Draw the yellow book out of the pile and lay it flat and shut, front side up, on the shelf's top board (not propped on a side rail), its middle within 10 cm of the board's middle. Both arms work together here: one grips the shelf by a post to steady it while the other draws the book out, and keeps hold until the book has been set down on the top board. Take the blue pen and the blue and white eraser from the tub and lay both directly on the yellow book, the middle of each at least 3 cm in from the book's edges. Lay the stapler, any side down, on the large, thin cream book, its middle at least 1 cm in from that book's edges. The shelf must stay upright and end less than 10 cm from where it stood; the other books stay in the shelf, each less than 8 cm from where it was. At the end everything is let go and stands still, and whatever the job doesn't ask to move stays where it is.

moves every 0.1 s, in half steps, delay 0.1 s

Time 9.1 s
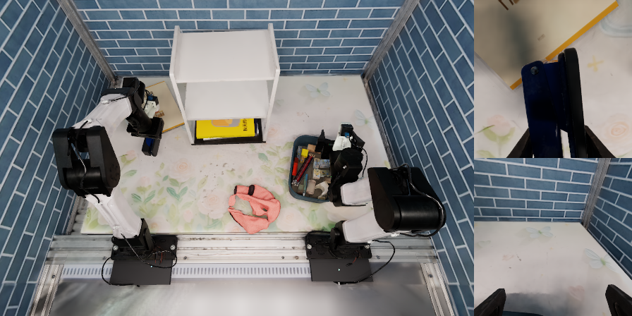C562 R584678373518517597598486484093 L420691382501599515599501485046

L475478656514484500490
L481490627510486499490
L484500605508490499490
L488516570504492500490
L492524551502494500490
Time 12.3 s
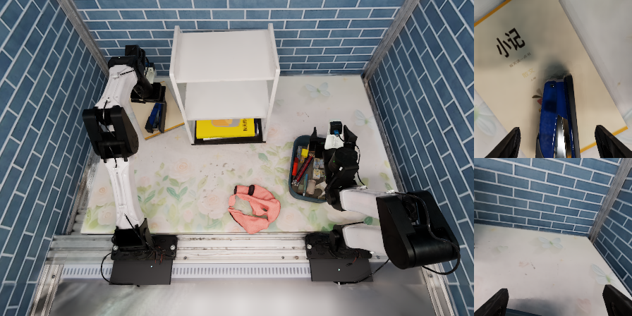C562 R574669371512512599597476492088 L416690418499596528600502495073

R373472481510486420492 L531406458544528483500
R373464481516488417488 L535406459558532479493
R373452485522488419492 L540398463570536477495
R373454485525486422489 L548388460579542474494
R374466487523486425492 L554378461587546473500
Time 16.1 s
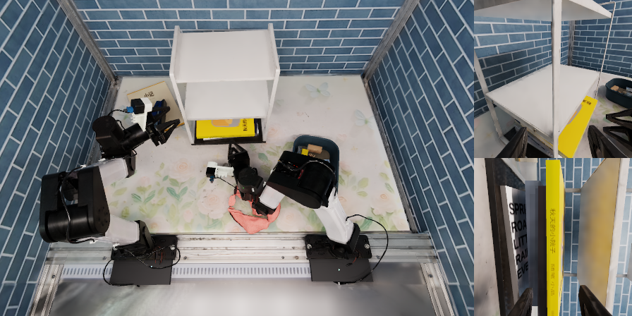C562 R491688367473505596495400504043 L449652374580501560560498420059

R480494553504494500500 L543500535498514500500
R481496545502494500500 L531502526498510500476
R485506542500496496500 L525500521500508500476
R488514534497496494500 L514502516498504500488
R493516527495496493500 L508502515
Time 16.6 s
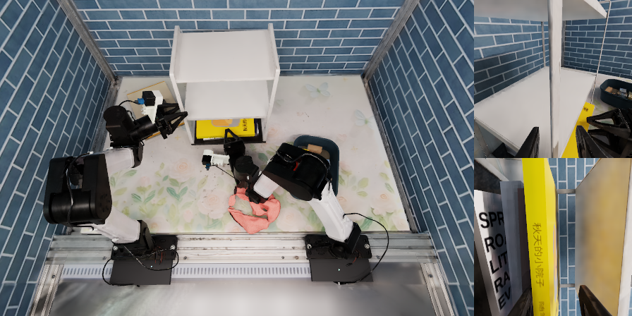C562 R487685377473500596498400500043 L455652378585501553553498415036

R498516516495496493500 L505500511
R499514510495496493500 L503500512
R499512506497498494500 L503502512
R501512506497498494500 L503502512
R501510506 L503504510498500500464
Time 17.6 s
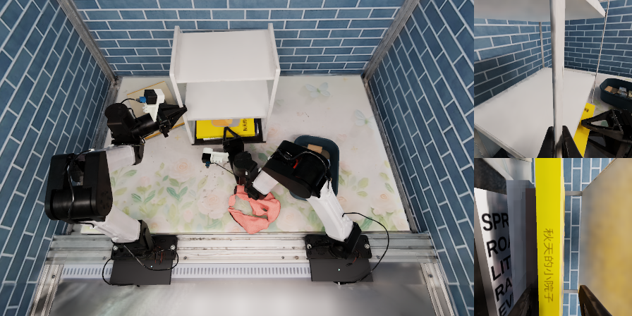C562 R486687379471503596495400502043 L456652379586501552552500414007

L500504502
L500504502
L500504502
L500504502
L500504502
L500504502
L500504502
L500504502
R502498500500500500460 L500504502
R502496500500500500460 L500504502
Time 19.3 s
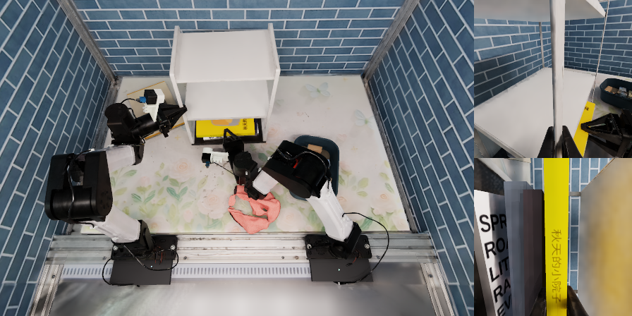C562 R486687379471502596496400501016 L456652379586501552552500414007

R504452437494500503490 L500504502
R503448409490502503490 L500504502
R501448391489502505490 L500504502
R504452385489502507490 L500504502
R511452388491504509490 L500504502
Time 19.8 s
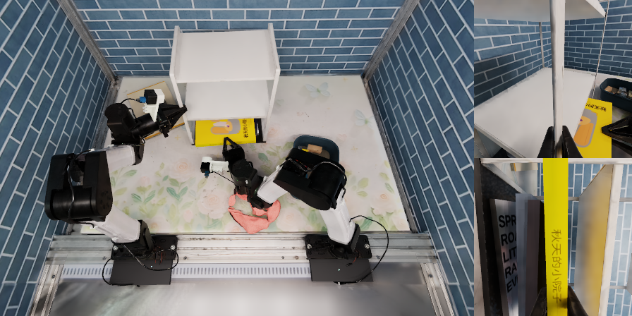C562 R486683366470510595492401508015 L456652379586501552552500414007

R520452395495508513490 L500504502
R526450400498510514490 L500504502
R528432414500512516490 L500504502
R530410428502514518490 L500504502
R526366452507514523490 L500504502
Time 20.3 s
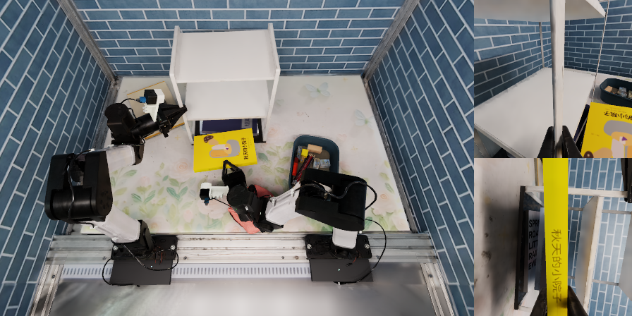C562 R486682344467519593486402515015 L456652379586501552552500414007

R526340469509514523490 L500504502
R524314485513514523490 L500504502
R517292494517514524490 L500504502
R515274494523510523490 L500504502
R517268492525508521490 L500504502
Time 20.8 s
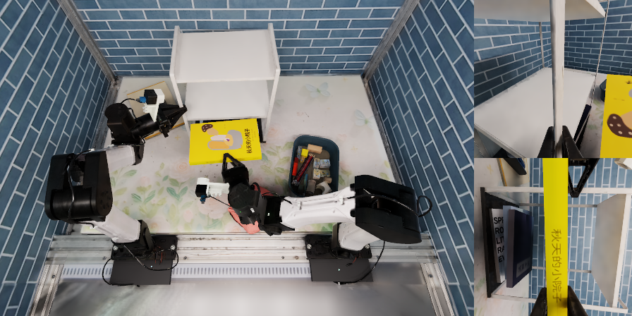C562 R487656339469512594493401510015 L456652379586501552552500414007

R523270489526506519490 L500504502
R525268489528504517490 L500504502
R527274489528502515490 L500504502
R527276487528502513490 L500504502
R529296505526500513490 L500504502
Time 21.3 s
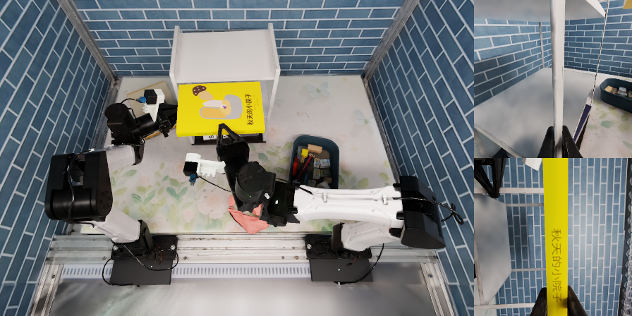C562 R487619340471496596497400495015 L456652379586501552552500414007

R531318520522500515490 L500504502
R529364555518498514490 L500504502
R524400584514498512490 L500504502
R512446601509494511490 L500504502
R495476605505490509490 L500504502
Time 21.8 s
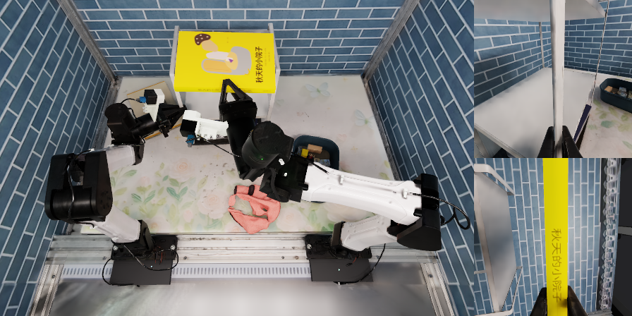C562 R491596352477487596499401486015 L456652379586501552552500414007

R485504590501484510490 L500504502
R483512579498482514490 L500504502
R486518554496482517490 L500504502
R489520540496486521490 L500504502
R492518519496488519490 L498504502
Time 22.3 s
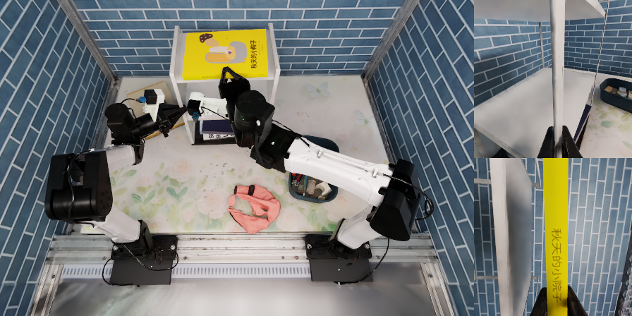C562 R489611374476498597491401496015 L456652379586501552552500414007

R493522507496492517490 L500504502
R498518498498494514490 L500504502
R500510496500496514490 L500504502
R500510496499496508490 L500504502
R500512496 L500504502
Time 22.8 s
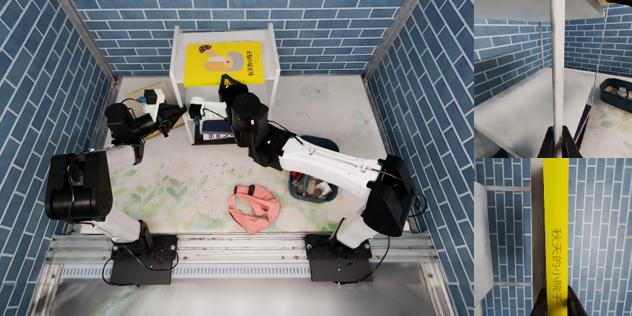C562 R488620377473503596494400502015 L456652379586501552552500414007

R499510494 L500504502
R499508494 L498504502
R499506494 L500504502
R497506494 L500504502
R497506494 L500504502
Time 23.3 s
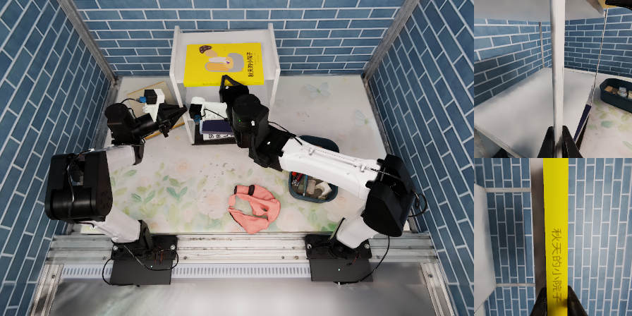C562 R488621377473503596496400502015 L456652379586501552552500414007

R497506494 L500504502
R497506494 L500504502
R498504496 L498504502
R497504494 L500504502
R497504494 L500504502
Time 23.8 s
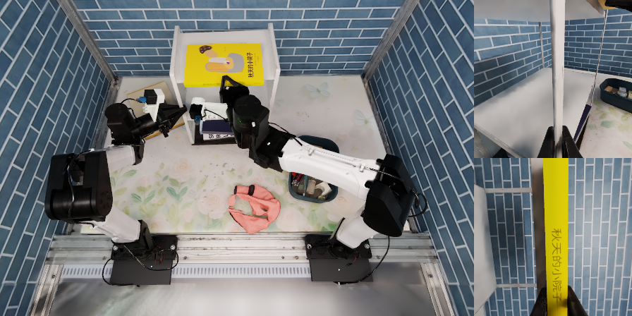C562 R488621377473502596497400501015 L456652379586501552552500414007

R498502496 L500504502
R500502496 L498504502
L500504502
L500504502
L498504502
L500504502
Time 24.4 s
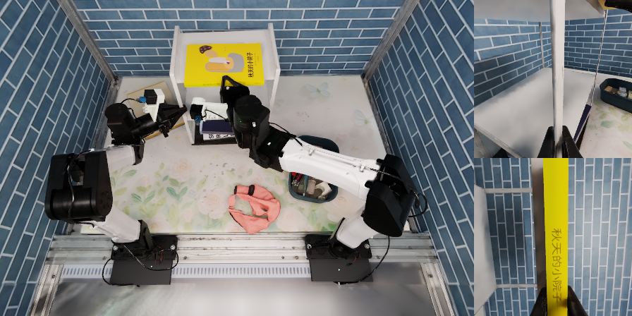C562 R488621377473502596497400501015 L456652379586501552552500414007

L500504502
L500504502
L500504502
L498504502
L498504502
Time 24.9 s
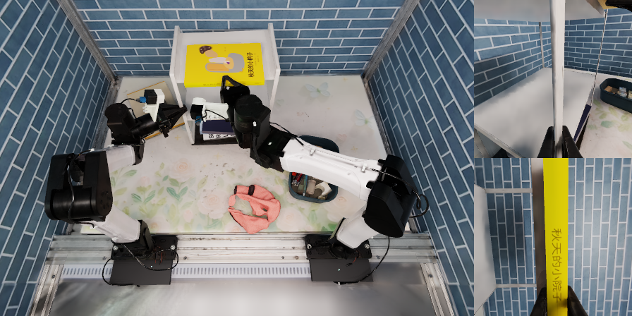C562 R489621377472502596497400501015 L456652379586501552552500414007

L500504502
L500504502
L500504502
L500504502
R500504500500500498538 L498504502
R500504500500500498538 L500504502
R500496500500502502528 L500504502
R504474503505504511500 L498504502
R505468505506504515500 L498504502
R505468505506504515500 L500504502
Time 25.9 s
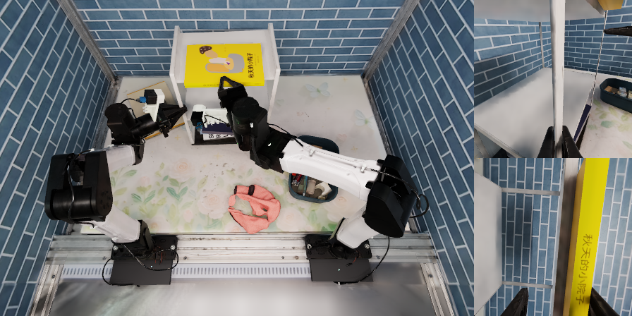C562 R488626376471508595488401505051 L456652379586501552552500414007

R506468499506504515500 L498504502496498498539
R505470495506502513500 L500504502496500498539
R513476478503504512500 L498502500500500500526
R521480459503504512500 L494492497508502503500
R539490441494506521500 L493488495513502505500
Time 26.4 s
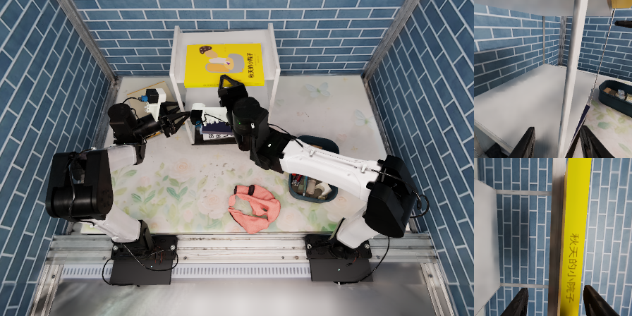C562 R488623374470505595492400503051 L457654380585503553553493415044

R557504435487508530500 L493488493511502505500
R574520449472514552500 L482488486510502503500
R586542461460516565500 L471490479508502503500
R594562477447520581500 L456490467508504503500
R599576484440520590500 L450490456508504503500
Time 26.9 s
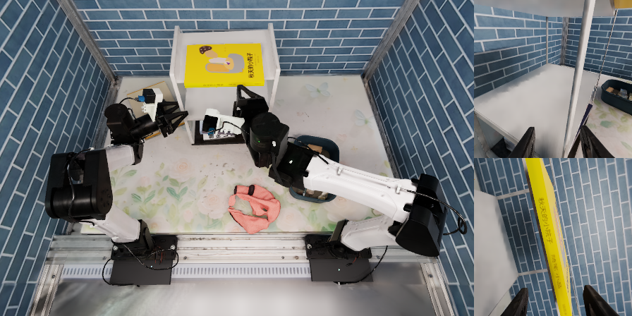C562 R497621363471506596516402511051 L455654380584503554554494416044

R602584490437526594500 L447490446508506503500
R602588492437528596500 L449492444508508503500
R594594491441536594500 L455492445508510503500
R590600491444544589500 L462494448508512503500
R586604494448554585500 L477494456506512503500
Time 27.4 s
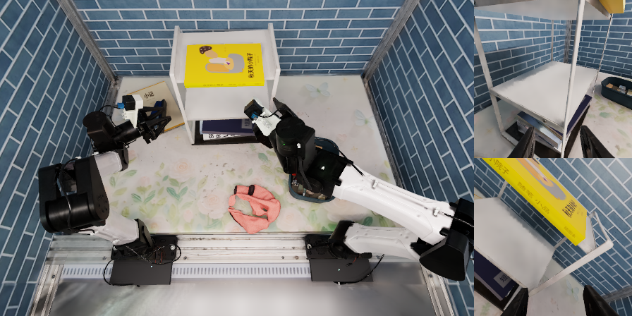C562 R516628360477521595569435531051 L442653375582502557557494418044

R590604495449564581500 L487494461506512503500
R598602494451572578500 L498492470506510501500
R604598493453576578500 L503496475504508502500
R606594491455578576500 L504496479504506502500
R603590489455578576500 L504498481504506502500
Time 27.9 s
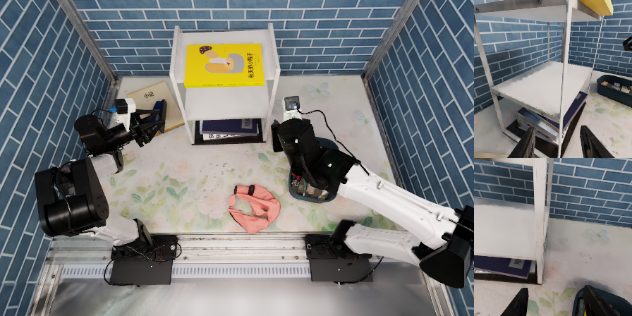C562 R533644361496543590599493508051 L438652371584501554554496416044

R597590486458578572500 L504498483504504502500
R591588483460578567500 L502498484
R584592482463582557500 L503496488
R582596482463586547500 L501494492
R582598480464590537493 L502496496
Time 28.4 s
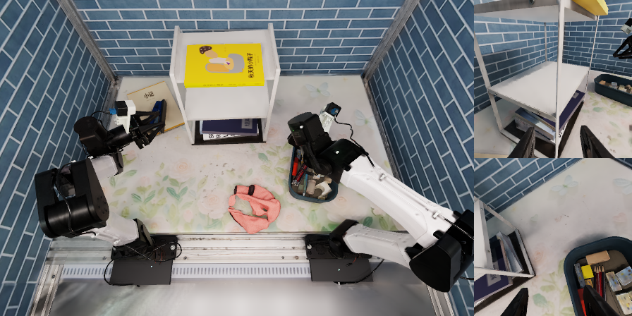C562 R552659361515564575585531457051 L438652369585501553553497415044

R586596476465594530493
R587592473467596524492
R589590471466596522495
R581582470468588518494
R575574467470580516500
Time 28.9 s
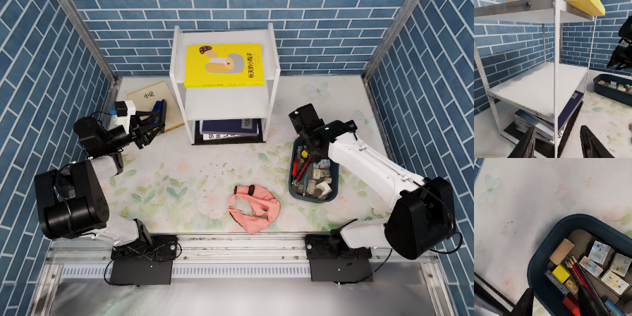C562 R567676360536581547539533414040 L438652369585501552552498415044

R554554465475560511500
R540538467479544507500
R526522469482526500500
R519516472484514498500
R519512472485508496500
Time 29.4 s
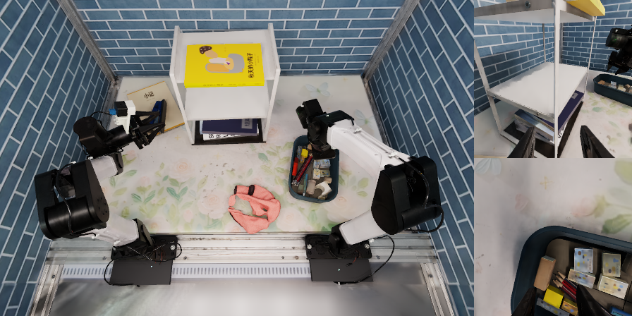C562 R574683359540587529507529405038 L438652369585501552552498415044

R519512474485506494500
R519512474483504492500
R519512474483504492500
R517510476485504494500
R512506482489502495500
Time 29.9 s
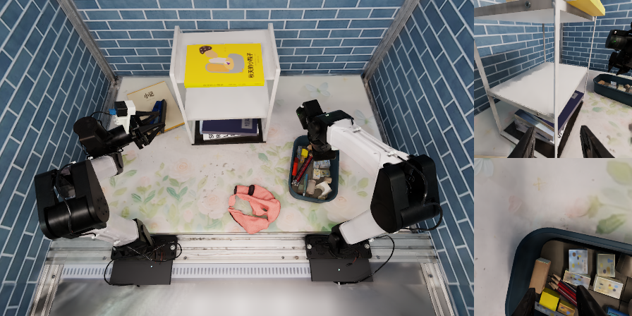C562 R575684357540588525505526403038 L438652369585501552552498415044

R509500491496500497500
R503500496
hold
hold
hold
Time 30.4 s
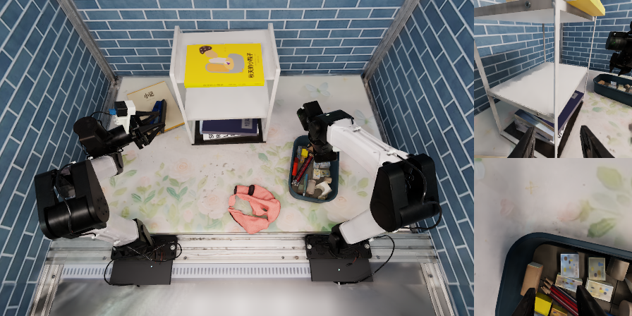C562 R576685355542588522504522403038 L438652369585501552552498415044

R504504500498500498500
R504508500496500497500
R510526497487502495500
R513542494481502492500
R515552494477502491500
R513554494477502491500
R510544497481500492500
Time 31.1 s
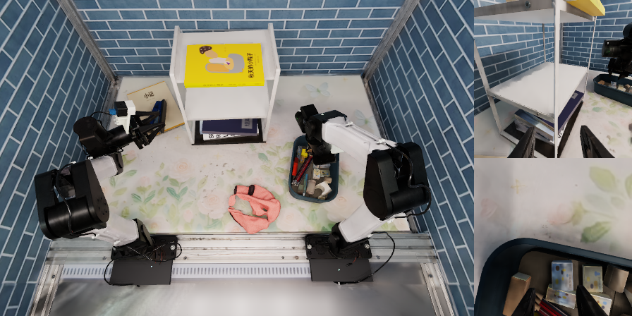C562 R577692354545589511503511401038 L438652369585501552552498415044

R508536499485500494500
R504528502489498495500
R502526504490498497500
R503520506492498497500
R501516506494498497500
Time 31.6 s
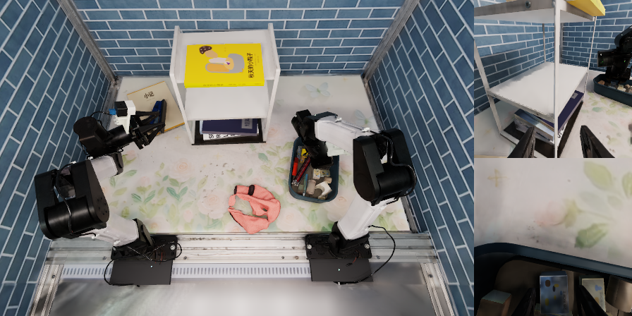C562 R578700353548588501503500400038 L438652369585501552552498415044

R501508506
R500504504
hold
hold
R500502502500498500494
R500500502500498500494
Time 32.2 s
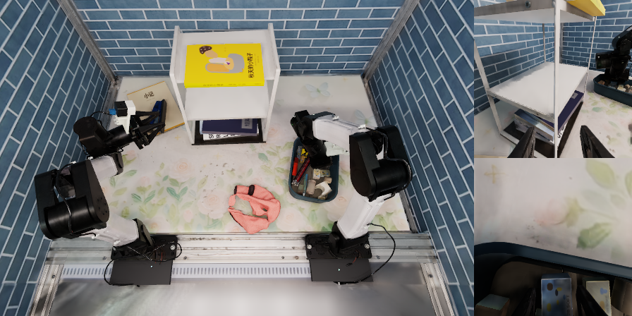C562 R578701353549587500503498400037 L438652369585501552552498415044

R500502502500498500489
R500502502500500500489
R500502502500500500489
R500502502500500500489
R500500502500500500494
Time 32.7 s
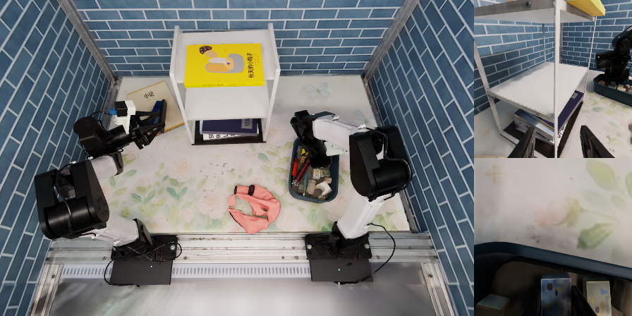C562 R578701354549587500504498400025 L438652369585501552552498415044

R500500502500500500494
R500502502500500500494
R500502502500500500504
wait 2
R502496502
R502492502
R502476502502500498500
R500460502
R494430499502496498500
